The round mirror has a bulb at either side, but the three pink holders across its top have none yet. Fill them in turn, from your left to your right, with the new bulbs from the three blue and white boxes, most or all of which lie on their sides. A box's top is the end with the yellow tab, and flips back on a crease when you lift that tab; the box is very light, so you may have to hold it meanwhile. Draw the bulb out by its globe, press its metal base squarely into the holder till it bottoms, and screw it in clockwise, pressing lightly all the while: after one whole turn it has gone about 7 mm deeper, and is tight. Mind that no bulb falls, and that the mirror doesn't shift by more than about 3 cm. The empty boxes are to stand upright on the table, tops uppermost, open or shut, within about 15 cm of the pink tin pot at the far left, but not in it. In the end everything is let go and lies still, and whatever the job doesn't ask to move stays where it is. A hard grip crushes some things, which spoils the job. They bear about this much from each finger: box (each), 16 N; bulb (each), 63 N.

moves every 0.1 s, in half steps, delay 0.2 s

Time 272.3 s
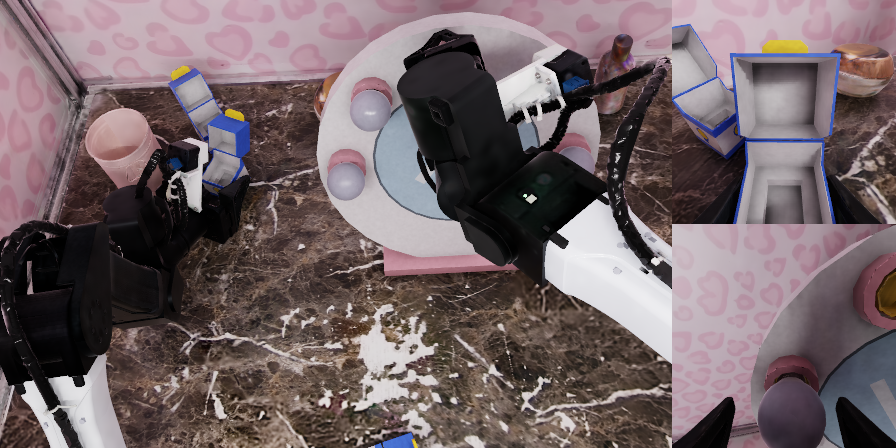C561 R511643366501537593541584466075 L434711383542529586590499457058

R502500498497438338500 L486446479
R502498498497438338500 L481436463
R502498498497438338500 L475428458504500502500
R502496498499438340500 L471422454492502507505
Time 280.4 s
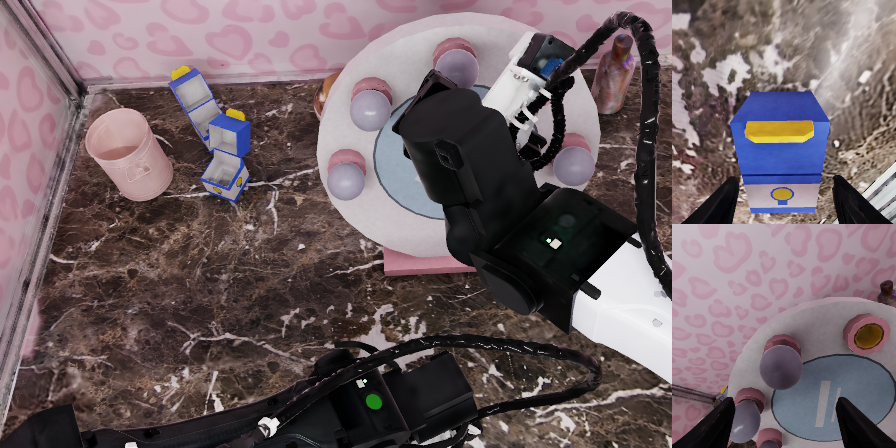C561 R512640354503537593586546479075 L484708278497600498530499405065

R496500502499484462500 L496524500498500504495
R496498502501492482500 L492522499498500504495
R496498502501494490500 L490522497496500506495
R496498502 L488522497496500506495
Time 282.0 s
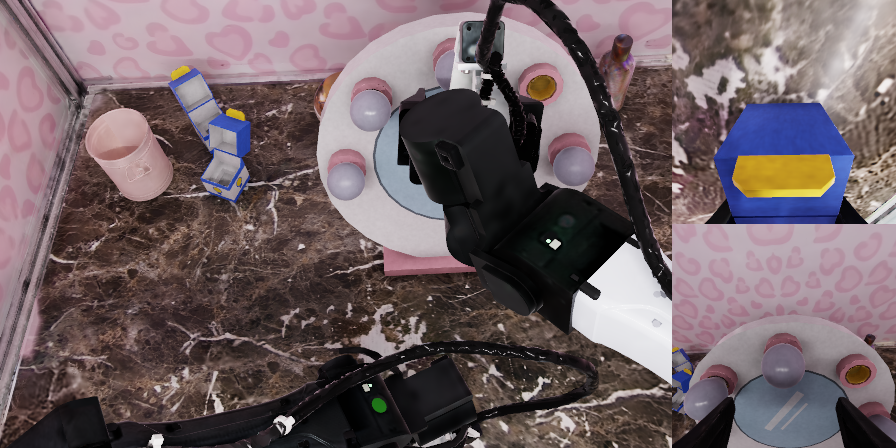C561 R512640354502536593600506495075 L484712278496600498530499404046

hold
L500486500500498498500
L500470500502498496500
L504442504505498490500
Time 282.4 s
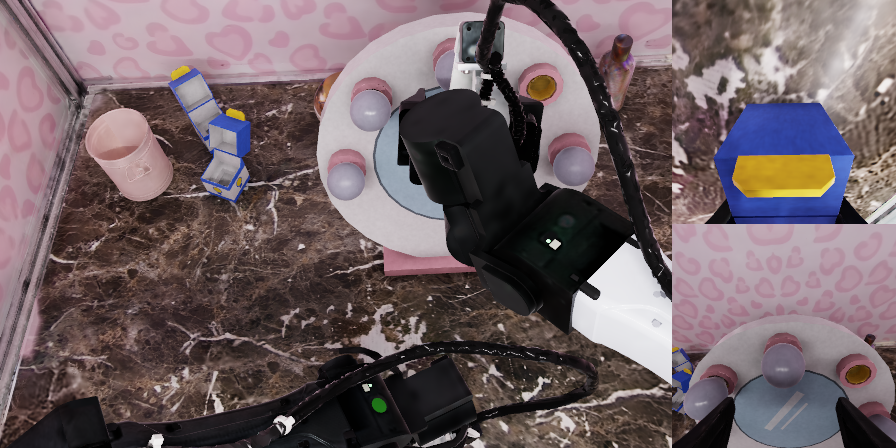C561 R512641354502536593600506495075 L484712278496600498529499404046

L511414507509496483500
L525396520516492467500
L532394530521490458500
L535402538523488452500
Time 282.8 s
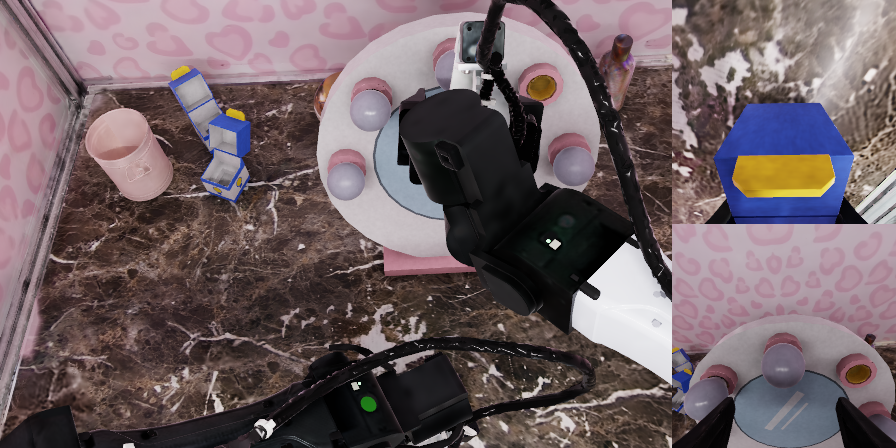C561 R512641354502536593600506495075 L484706278500600499530499404046

L541406541523488450500
R505504488500496500500 L549410545524486446500
R508508473500492498500 L555412546526486444500
R516510447502484498500 L555430544526488446500
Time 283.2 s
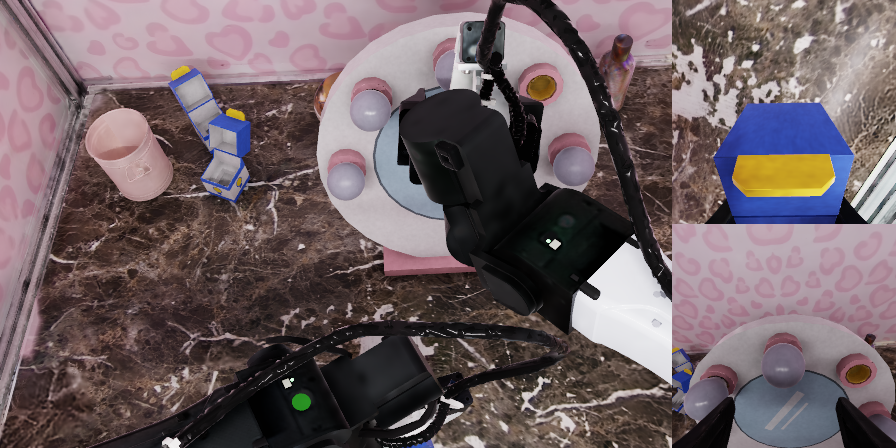C561 R512641354502537593600506495075 L487693283519598509534502406046

R523488424506476502500 L551448542524488448500
R522466420512474505500 L549462539521488452500
R518458420515470507500 L551460540521490452500
R514468421514468503500 L555454542521490450500
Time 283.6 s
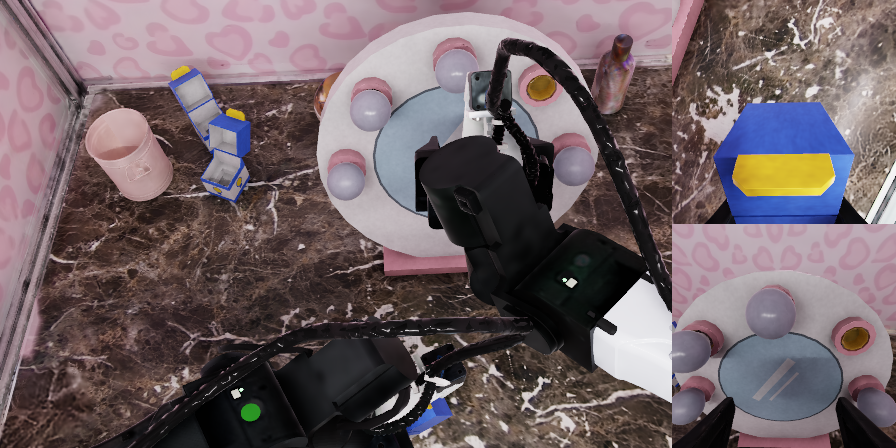C561 R515651346498542591600502501075 L491687288538590521538505408046

R514486417510466499500 L555448544522490448500
R506482439510474499500 L549450535519492457500
R506480439510474501500 L549446535519492457500
R507484433510472501500 L549444537521492452500
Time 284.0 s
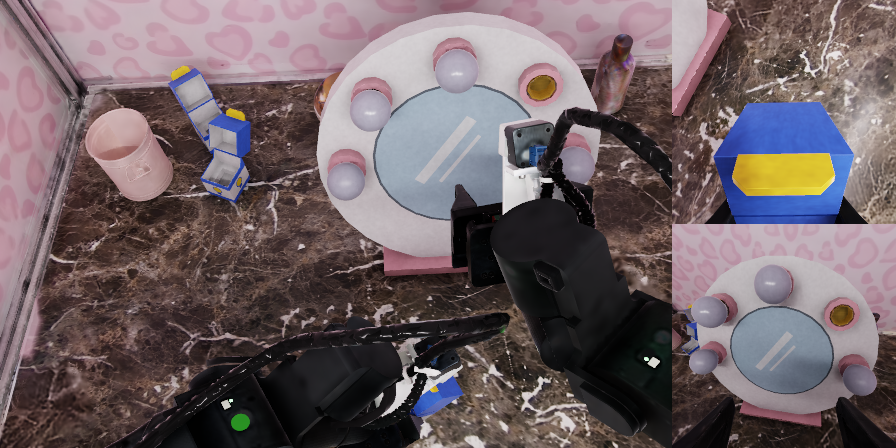C561 R519651333485539591599502515075 L495687292549583529542506410046

R516496417508468499500 L549444539523492450500
R512486437508474499500 L542444531519492457500
R510486439508474499500 L546436533519494455500
R509496431508472497500 L547432537521492450500
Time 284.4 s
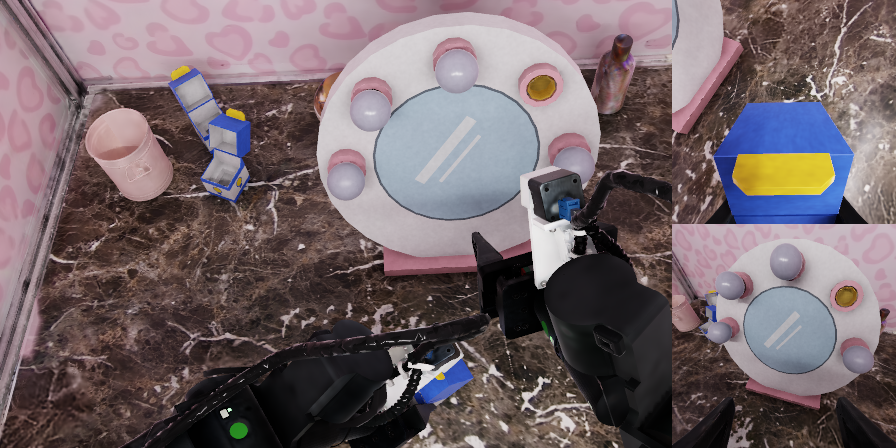C561 R522653323474538589596502527075 L498687296557574535545507411046

R516510415506468494500 L547436541522492448500
R511502433506474496500 L540438531519494455500
R511502435506474496496 L544434533521494452500
R513514429503472492500 L549434537522494448500
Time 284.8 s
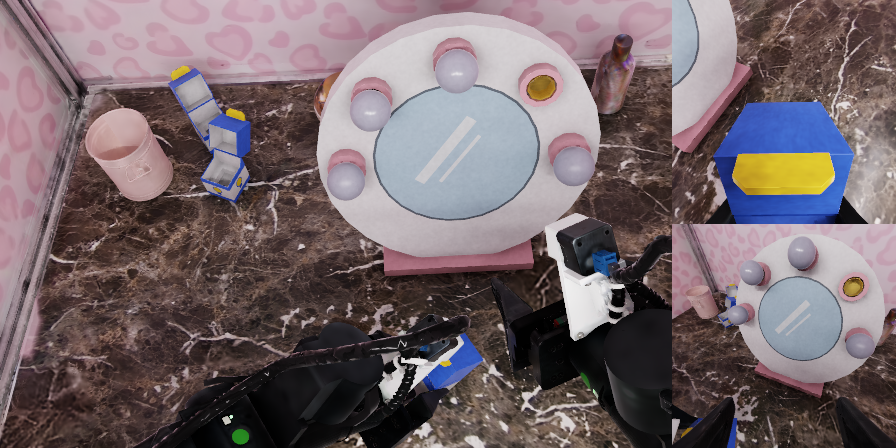C561 R525654312464535586592501538075 L502685300565564541549507413046

R516524421501470490500 L547440539522494448500
R509518435501472492500 L549436545526492442500
R499520456501474492500 L554422548532492436500
R485522487501480492500 L558412552537492427500
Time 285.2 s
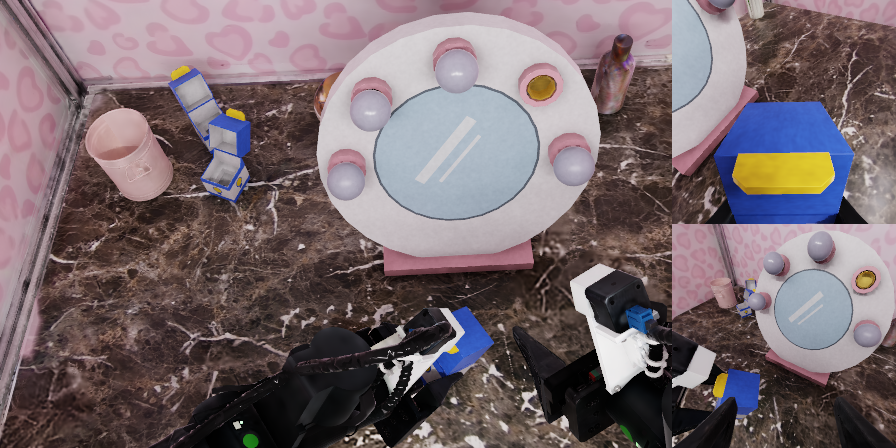C561 R527655302454534582587500549072 L506685304572552547552506414046

R478522508500488494500 L554404552537492427500
R481508513502492496500 L541398541534494435500
R485494515506496502500 L532390534532496440500
R489484515508496503500 L526392528530496442500
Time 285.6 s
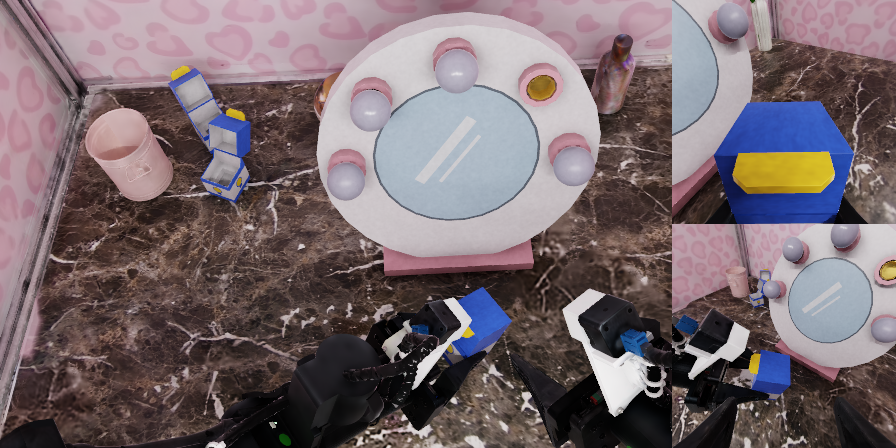C561 R525660299448537577583498556072 L513686310578533553555504416046

R489480517508498505500 L517412519523496454500
R489482519508498503500 L511426511516498465500
R489480517508498503500 L506426506514498469500
R489480517508498503500 L504436504510498473500
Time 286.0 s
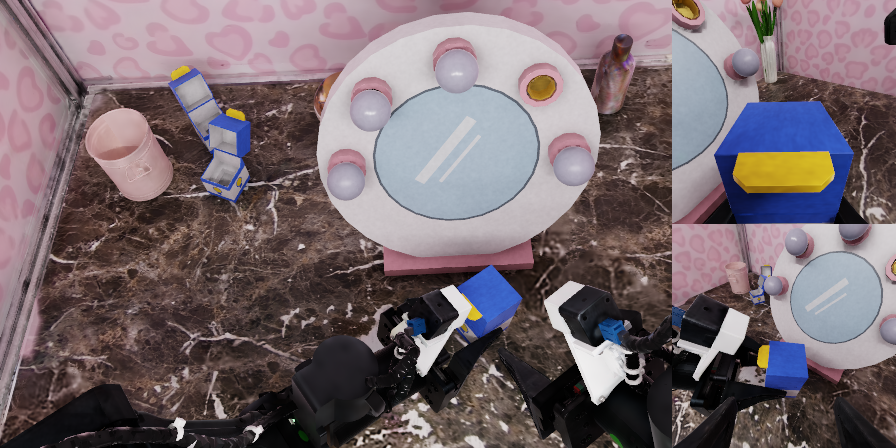C561 R523662302448538576582497557072 L516681313581516556556503417046

R489478517508498503500 L502446504508498477500
R489474517510498505500 L502452502507500481500
R493472515510498505500 L502460502505500484500
R495470510510498505500 L502468502505500488500
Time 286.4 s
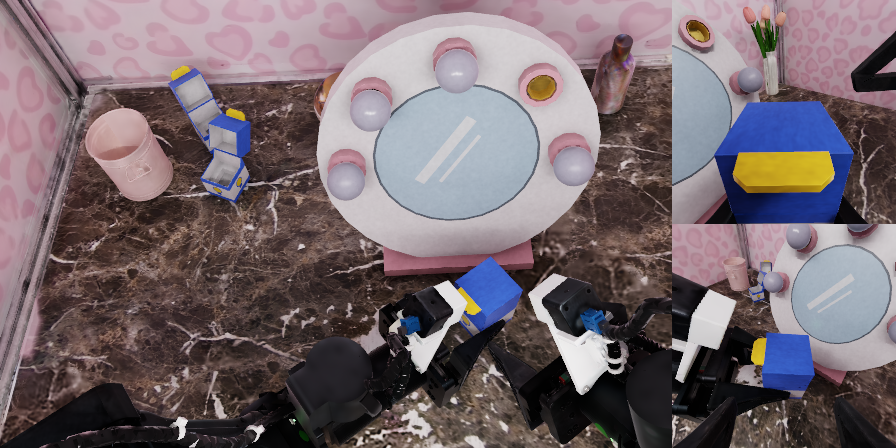C561 R521664304448540576582497557072 L517677314582509557557502418046

R498470506508498505500 L502476500503500492500
R498472504508498503500 L502484500
R500474504508498503500 L502490500
R500474504508500503500 L502492500
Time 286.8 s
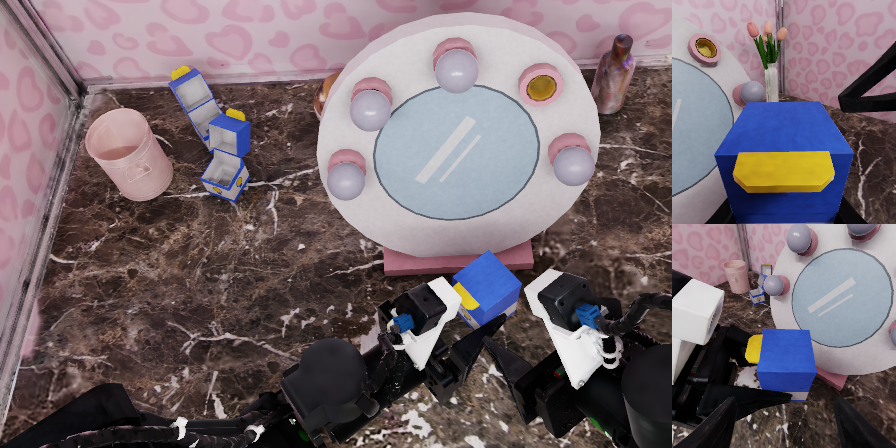C561 R521664305448539576582497558072 L517673314582504557557501418046

R500474504506500504500 L502494500
R500478502506500504500 L500494500
R500480502
R500484500
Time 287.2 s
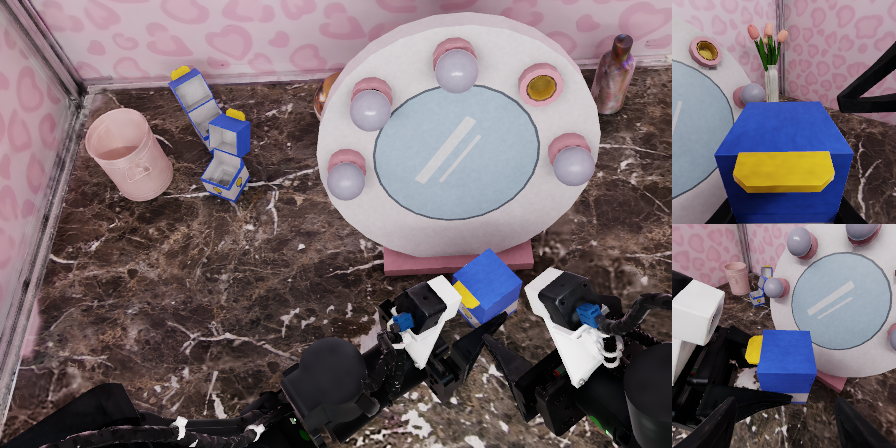C561 R521663305447537576582497558072 L517673314582504557557500418046

R500490500
R500494500
L500506500
L500506500
